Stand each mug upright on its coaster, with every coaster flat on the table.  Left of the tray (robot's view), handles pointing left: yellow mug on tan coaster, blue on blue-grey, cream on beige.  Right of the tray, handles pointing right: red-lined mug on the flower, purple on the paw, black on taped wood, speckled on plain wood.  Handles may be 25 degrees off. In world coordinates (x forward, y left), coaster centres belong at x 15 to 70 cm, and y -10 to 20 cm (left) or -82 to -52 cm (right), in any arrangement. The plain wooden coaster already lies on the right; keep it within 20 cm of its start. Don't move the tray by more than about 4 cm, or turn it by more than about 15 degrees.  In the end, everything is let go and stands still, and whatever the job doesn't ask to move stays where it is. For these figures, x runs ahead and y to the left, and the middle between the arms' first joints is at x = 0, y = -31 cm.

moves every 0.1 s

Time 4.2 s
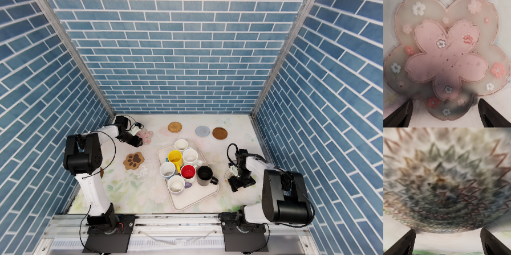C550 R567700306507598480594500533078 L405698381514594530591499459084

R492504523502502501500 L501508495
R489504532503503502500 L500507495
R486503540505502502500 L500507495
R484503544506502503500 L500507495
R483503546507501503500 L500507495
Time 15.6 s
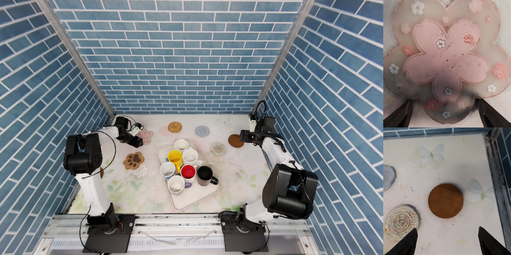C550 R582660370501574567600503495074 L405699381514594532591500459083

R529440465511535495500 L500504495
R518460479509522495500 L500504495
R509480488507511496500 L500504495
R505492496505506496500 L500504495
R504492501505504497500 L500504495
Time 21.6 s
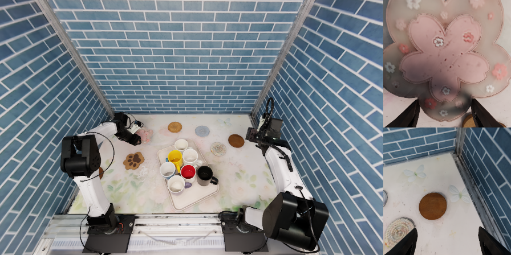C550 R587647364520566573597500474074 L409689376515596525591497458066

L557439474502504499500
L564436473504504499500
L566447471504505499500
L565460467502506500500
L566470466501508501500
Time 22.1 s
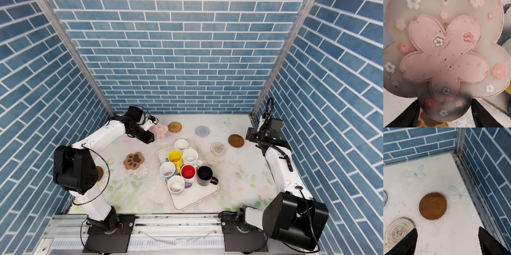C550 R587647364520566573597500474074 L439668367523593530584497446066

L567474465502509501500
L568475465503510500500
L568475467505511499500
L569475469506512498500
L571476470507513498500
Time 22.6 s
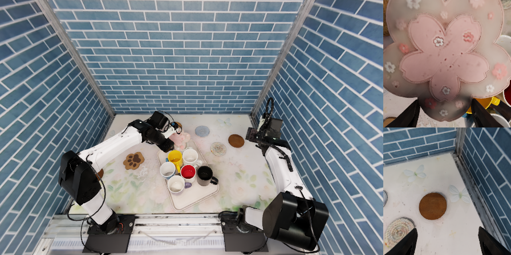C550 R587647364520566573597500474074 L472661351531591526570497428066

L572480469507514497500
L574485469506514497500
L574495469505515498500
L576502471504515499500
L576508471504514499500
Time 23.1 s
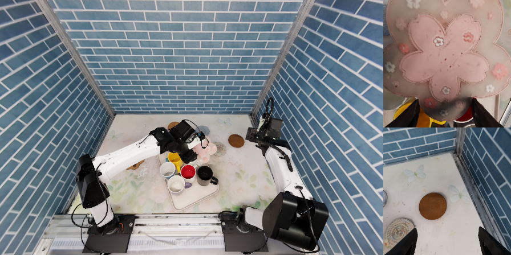C550 R587647364520566573597500474074 L504656334542588521548497413066

L576509472504514498500
L576513472504512498500
L577516473504511497500
L576524474504509497500
L574532475504507498500
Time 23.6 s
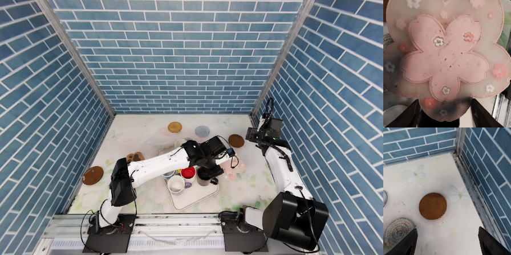C550 R587647364520566573597500474074 L536663319549586512529497404066

L570542480504502497500
L567550483504498497500
L557557487503496498500
L550559491503495498500
L536549496503496498500
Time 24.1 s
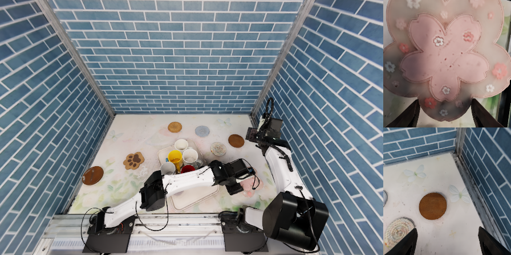C550 R587647364520566573597500474074 L560684307550586510525497403066

L526538501504497498500
L516521505504498497500
L512510508504498496500
L510508509504498496500
L509514508504498496500
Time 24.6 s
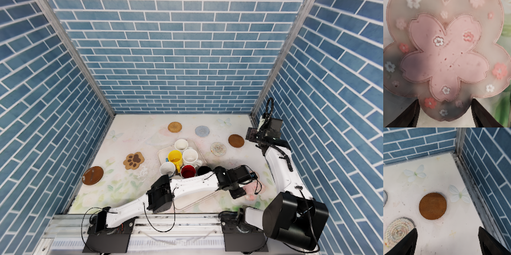C550 R587647364520566573597500474074 L565691306552584511525497403066

L503518507503498499500
L498522506503498502500
L498514506503498502500
L499510506503498501500
L499510505503498501517
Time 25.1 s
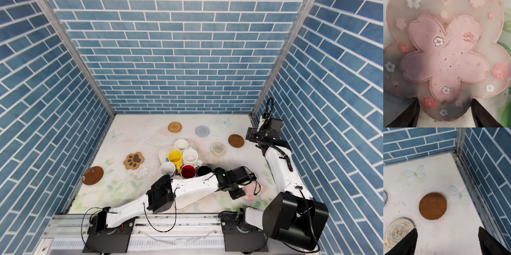C550 R587647364520566573597500474074 L565695306552585511525497403068

L499510505503498501517
L499508505503498501511
L499507505503498501500
L497505505502498502500
L496502504502499503500
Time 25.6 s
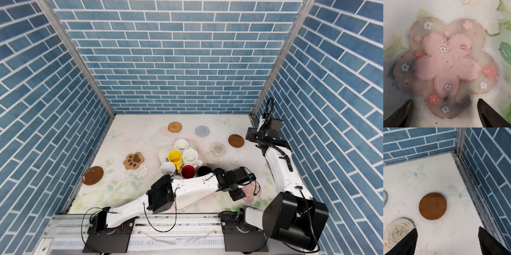C550 R587647364520566573597500474074 L565696307552585512526498403081

L493495501500499505500
L489489499499499507500
L492478502500499503500
L493476503501499500500
L485459509503497495500
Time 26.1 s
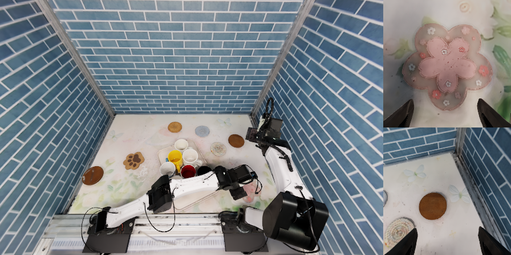C550 R587647364520566573597500474074 L563692307550586512526499403081

L480429516504496488500
L468400523506491483500
L465382531508487477500
L447396535509479479500
L434421534508473483500
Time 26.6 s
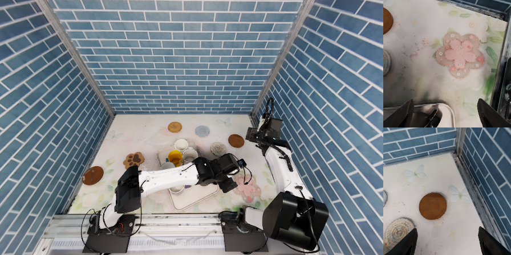C550 R587647364520566573597500474074 L547666311557580520535499406081

L423450529506468488500
L418466527505466490500
L414474525506464492506
L411476525507462493506
L409479523507462493500
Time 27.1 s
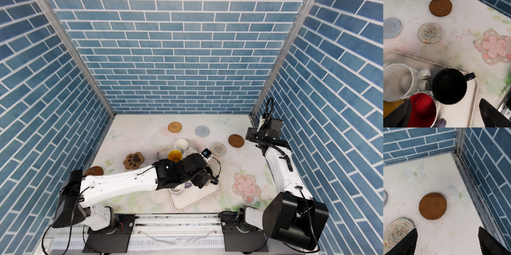C550 R587647364520566573597500474074 L509655317548574548571500429087

L407484521507461495500
L405491519507461497500
L403496517506461499500
L401502515506461500500
L401505514506461502500
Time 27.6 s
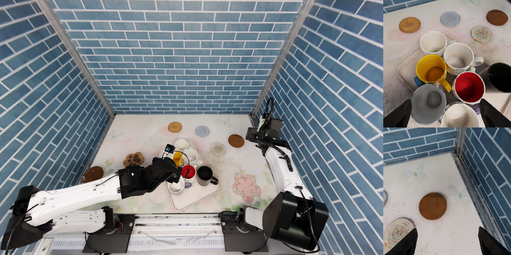C550 R587647364520566573597500474074 L475652321526568569594498467087

L403509512506462502505
L405511512506462502505
L408517513507463502500
L413519514508464501500
L422528517509466500500
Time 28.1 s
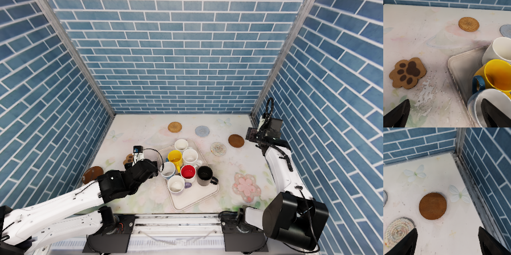C550 R587647364520566573597500474074 L441659325493563577599497512091

L431532521511467498500
L450543527515471495500
L466549531518475492500
L478552526516481494500
L484547521513485496500
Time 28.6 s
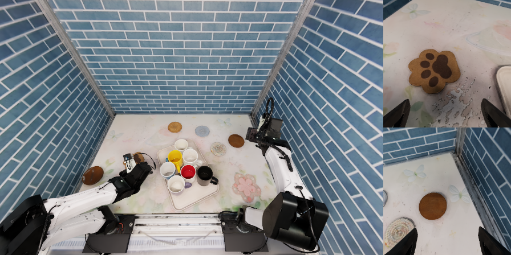C550 R587647364520566573597500474074 L422684331468558575591495542091

L486535509505491502500
L484529498498495507500
L486514495497496507500
L487507496498497506500
L489501498500497505500
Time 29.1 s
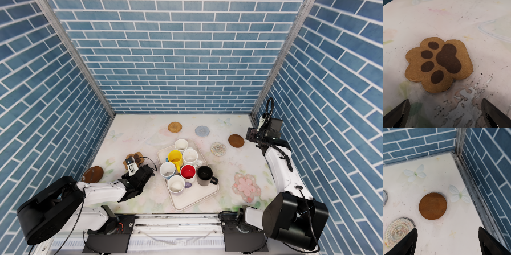C550 R587647364520566573597500474074 L420694331465559573589497545091

L489501498500497505500
L489501497499497506500
L489502497499497506500
L490502497499498505500
L493502497498498504500
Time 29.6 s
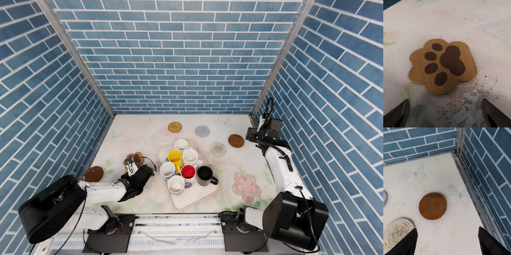C550 R587647364520566573597500474074 L418694331462557572588499547091

L496501498499499503500
L498500499
hold
hold
hold
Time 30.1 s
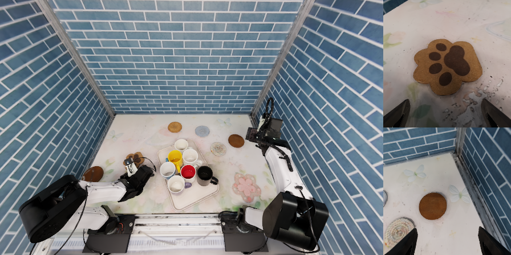C550 R587647364520566573597500474074 L417694330460557572588501548091

hold
L505501507502502497500
L508502513505503495500
L505507512505502495500
L503512506504500495500
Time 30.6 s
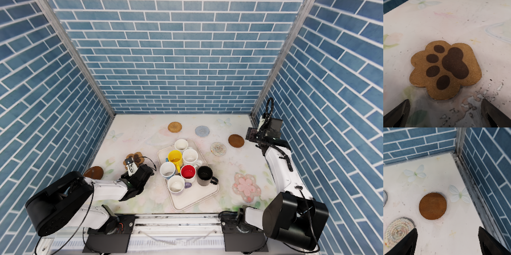C550 R587647364520566573597500474074 L417696332460556573588501548091

L503513503502501496500
L504513503502501496500
L504511502502501496500
L503511500500501497500
L502510502498503497500
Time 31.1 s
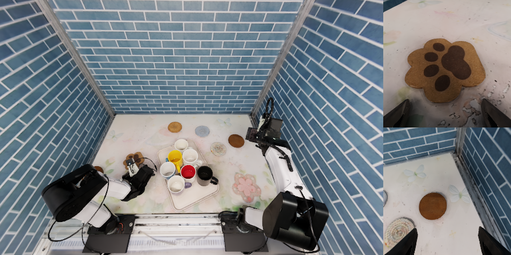C550 R587647364520566573597500474074 L416698333458553574587500549091

L502511506496505497500
L501510515496507497500
L501508522496509497500
L503508527495510497500
L505508530495511497500
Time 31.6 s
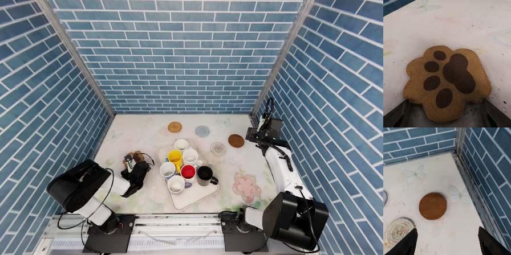C550 R587647364520566573597500474074 L412698340458552574587500549091

L506509532495511498500
L506509532495511498500
L506510531495511498500
L505510530495511498500
L504511530495510499500
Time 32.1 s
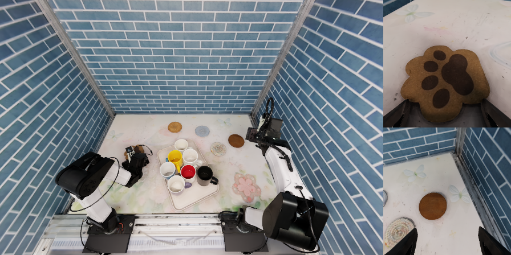C550 R587647364520566573597500474074 L410698353461553575589500546091

L504512530495509499500
L504514529494509499500
L503516527492509498500
L503517525492509498500
L503519525491509498500
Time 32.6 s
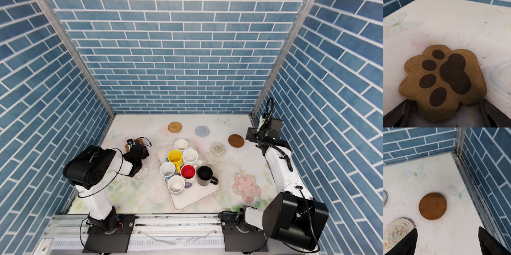C550 R587647364520566573597500474074 L408698366463552576590500544091

L503520524491509498500
L503522523490509498500
L502523522489508498500
L502525522489508498500
L502526521489508498500
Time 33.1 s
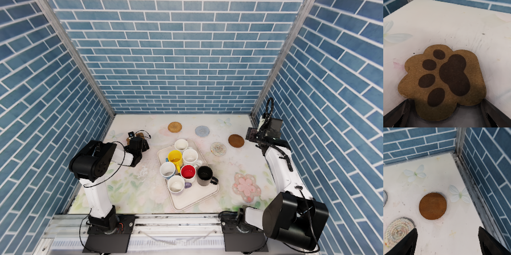C550 R587647364520566573597500474074 L405698380465553577591500541091

L502527520488507498500
L502524518490506499500
L501520517493505499500
L500515513495504499500
L500510511498503499500
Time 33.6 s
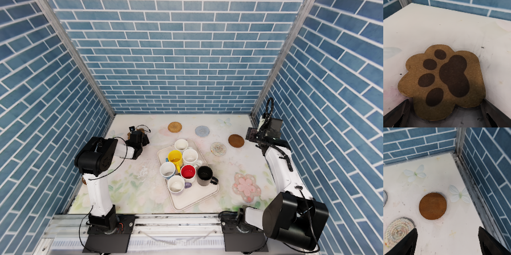C550 R587647364520566573597500474074 L404698389465553577591501541091

L502511504496503498500
L503511500495503498500
L504507495495503498500
L505503491494503499500
L506494490494503499500
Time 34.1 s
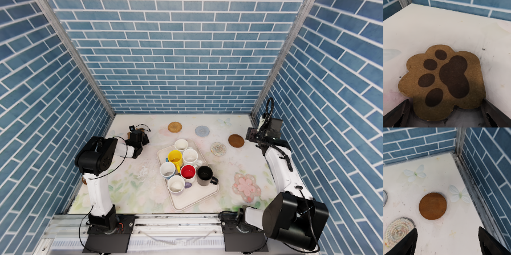C550 R587647364520566573597500474074 L403698390465554576591502541091

L506486489494503498500
L511482491493505498500
L516478496494508497500
L543483506492518495494
L570488517489527492494
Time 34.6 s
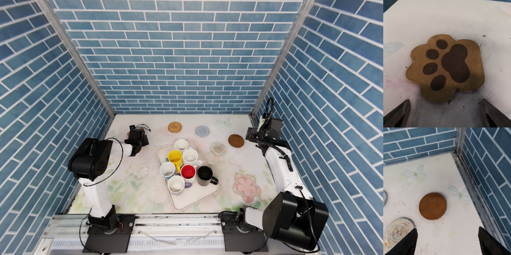C550 R587647364520566573597500474074 L407696386469564570593508535088

L590491525486534491487
L596495525483538491490
L591506519478538493483
L585514511474537495488
L582513507472536498485
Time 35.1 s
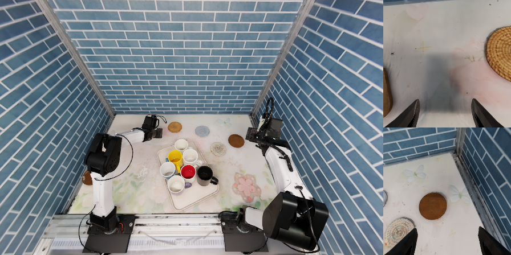C550 R587647364520566573597500474074 L439693400501578562600504494064

L581507504472535499491
L572503504477530500494
L562502503481525500500
L544502509492515498500
L531500520503507494500
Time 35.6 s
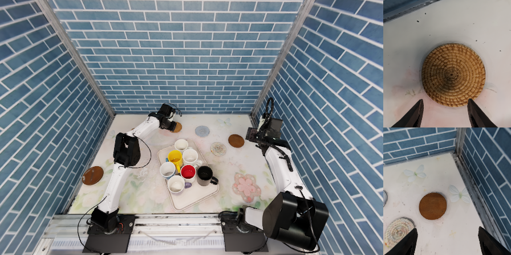C550 R587647364520566573597500474074 L463691410514587548594504465057

L518502512503503494500
L514498510504502494500
L512493509504502494500
L512491508504502493500
L512490508504502493500
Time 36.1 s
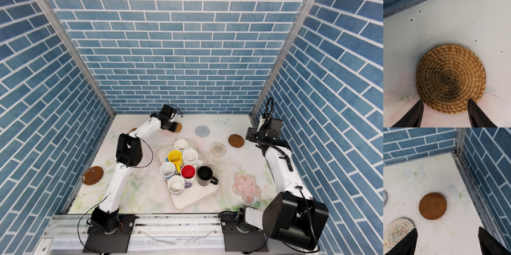C550 R587647364520566573597500474074 L464693411514587547593504465057

L512491508504502493500
L511491507504502494500
L508493506503502495500
L505495504502501497500
L503496502
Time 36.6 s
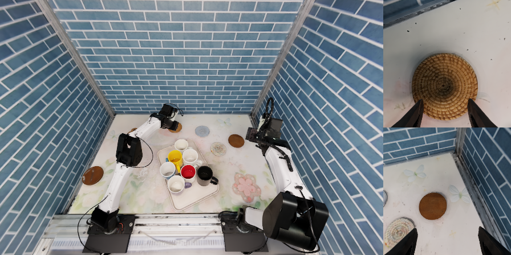C550 R587647364520566573597500474074 L467691413520584550593500463057

L501498500
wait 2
L499501499
L499502498
L499501499
L499502499
L498501499
L499501499
L499501499
R493498503499494500500 L500505501500500500500
R485496506499488500500 L500509504502500500500
R471502523505474498500 L500515505
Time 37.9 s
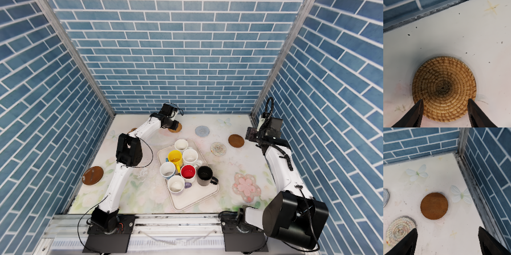C550 R586647365516566574598500479074 L467691414521583551593500463057

R458509537511461496500 L500523505
R448526542511454496500 L500527503
R441540540509450496500 L500531502
R439546533506450497500 L499531500
R439545530506450498500 L498528500499500501500
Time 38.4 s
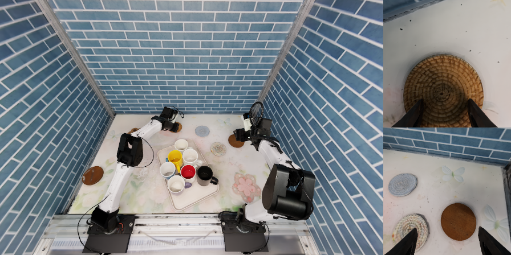C550 R570662378478563575596500529074 L467697414521583552593500463057

R440542526505451500500 L489531473489500504500
R441536526505451502500 L479540445478500508500
R442531524506451503500 L479534444482500507500
R442533519503451505500 L482528451487500505500
R441536510498451506500 L482528452489500504500
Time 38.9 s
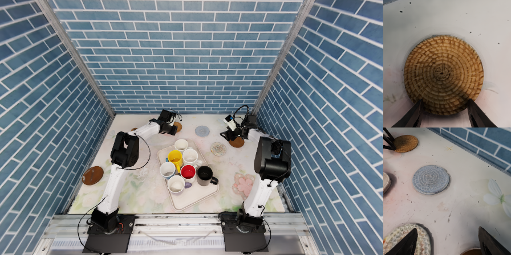C550 R551679392441561553566499575074 L464698407520584550593500463057

R441538503494451507500 L482529451489500504500
R447535498492457507500 L482524452490500504500
R454532494490463507500 L482523449489500504500
R469527494493477506500 L483521455490500504500
R482521498496489505500 L485519461491500504500
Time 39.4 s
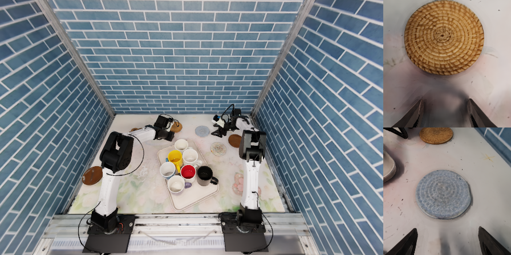C550 R537692403424560524529498596074 L460699396520584550593500463057

R490513493495496504500 L494505484498500501500
R494505497497499504500 L502490503506500498500
R494502497497499504500 L500490498502500499500
R493503494496499504500 L497490491497500501500
R493503493495499504500 L496482488496500502500
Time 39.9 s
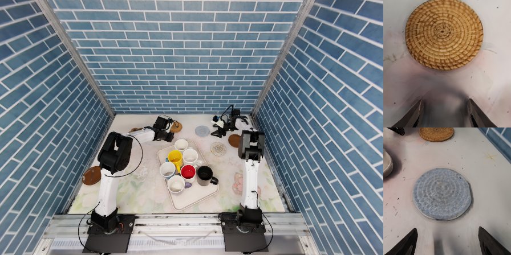C550 R537693404424560524528497596074 L460699395520584551593500463057

R493504492495499504500 L495475486495500502500
R493504491494499504500 L497467490497501501500
R493504491494499504500 L501460498
R493504491494499504500 L514462515506515497512
R494504492495499504500 L525467528511528494512
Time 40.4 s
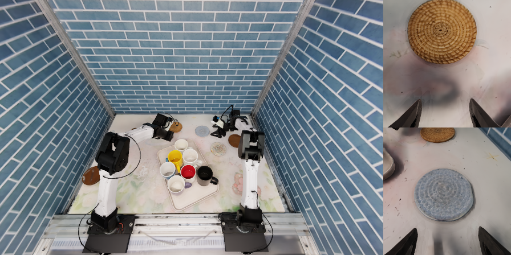C550 R536694404423559523528499596074 L461692394522585547591500458064

R495503494496499503500 L525477531511530494510
R497501496 L518493528508528495500
L505512516503515498500
L499518508500505500500
L499511503
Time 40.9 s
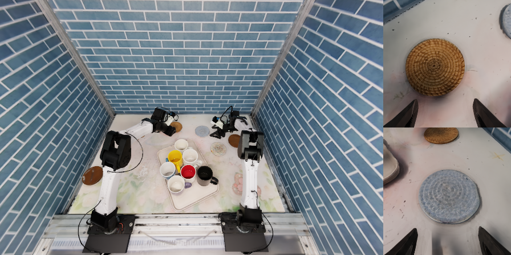C550 R535694402421558521527502596074 L464690403536580548581499441070

L501505503
L501502503
L502502503
L502502503
L502502503
L502502502
L501501502
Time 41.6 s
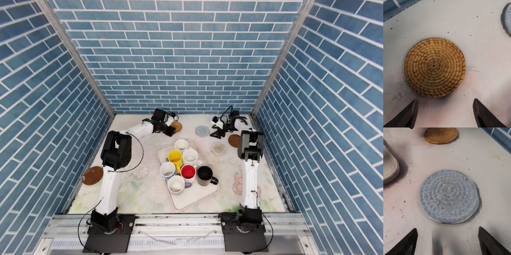C550 R535694402421558521527502596074 L464691404536580548581500441070

L501499502
hold
hold
hold
L501498500
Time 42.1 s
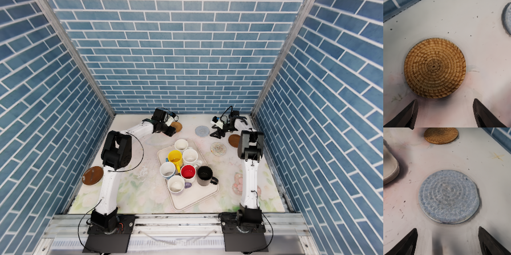C550 R535694402421558521527502596074 L464691404536580548580500441070

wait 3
L503495512504495496506
L506490525507490494506
L510488543513484490513
L510487555517480488510
R499505505503501499500 L508497543513484492506
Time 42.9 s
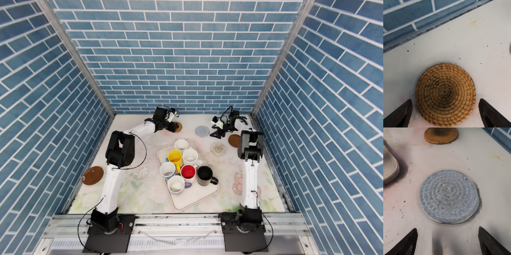C550 R535694402421558521527502596074 L467689416536570562587499450085

R498510509505501499500 L507505527508490496500
R497516507504501499500 L507511515502495499500
R497522501501500499500 L508514511499498501500
R497528497 L509516515498498502500
R499531496 L509521514496498502500
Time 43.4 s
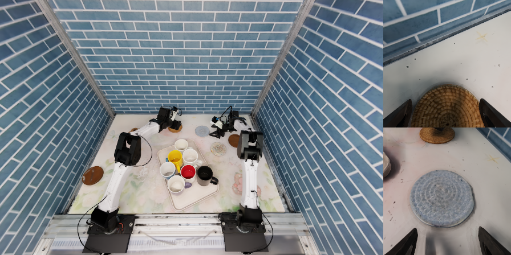C550 R535696405421557524527497596074 L471692425536566566588500453085

R499532495497500499500 L508524513496498502500
R499531495497500500500 L506526510495498502500
R499527495497500499500 L504520507498498501500
R500530494496500499500 L503513506501498500500
R496530495495501498500 L501511501
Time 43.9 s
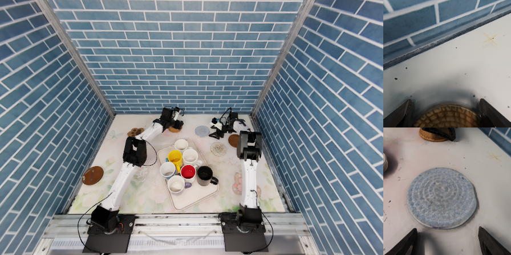C550 R534698405420555524527497596074 L473698430536565567588500453085

R492529496494502497500 L501510501
R484529496493502496500 L496516493496497503500
R476529496493502495500 L490523484492497505500
R469527491493500496500 L483524474487497507500
R467525487492499497500 L477523466483498510500
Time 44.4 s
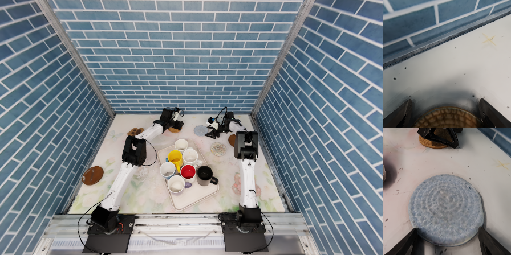C550 R526699406419554522526499597074 L473698429537565567588499453085

R469524485492499497500 L465534448473497515496
R471523484492499495500 L455546434464496519500
R470525483492498494500 L453543434465496519494
R468527483491498494500 L453539438468496518500
R467527482491497494500 L453536440470495516495
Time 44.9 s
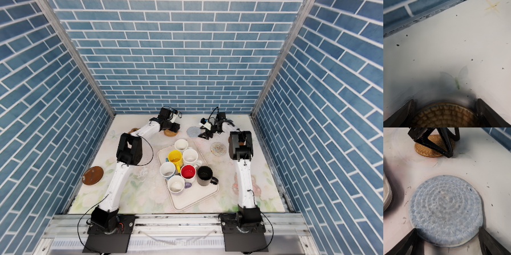C550 R512699403416552517520500598074 L467699418530578554588500452079

R468528483491497494500 L454533441471495515500
R470528484491496494500 L455531442472495514495
R472528484491496494500 L455529441472495514500
R476523487493496496500 L455527442473494513500
R479518489496496497500 L456524442474494512500
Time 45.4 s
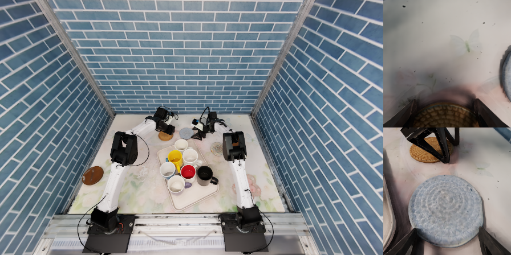C550 R499699401416553510511500599074 L458699409523587543589500454074

R485513495498498498500 L457522443475494512500
R491508499500499499500 L458520445477493511500
R497508499 L459518447478493510500
R500508499498501497500 L459516448480492509500
R504505497496501497500 L460515450482492509500
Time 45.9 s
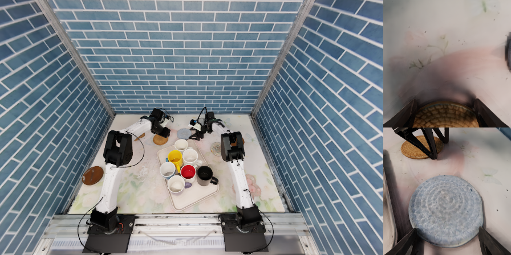C550 R496699400415553508509500600074 L449699400517592534590499457074

R507501494495500498500 L460513451483491508500
R508493496496501498500 L462512453485491507500
R508486498497501498500 L462510454487491506500
R510479501500502498500 L463510453488490505500
R511471504503503499500 L464509454489490505500
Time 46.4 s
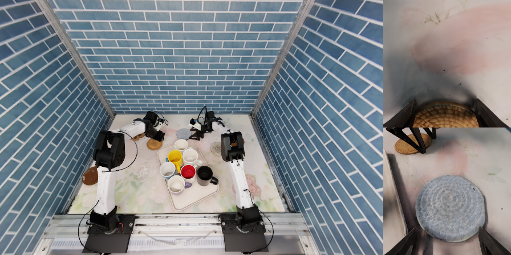C550 R497697398416554504509506599074 L440699390513595530593499462074

R529467505509510500500 L467509454490490504500
R548459506514517501500 L470509453491490504500
R566459499516525501500 L473508451491489503500
R572462493515529501500 L475508449491489503500
R569474483514531500500 L478508448491489503500
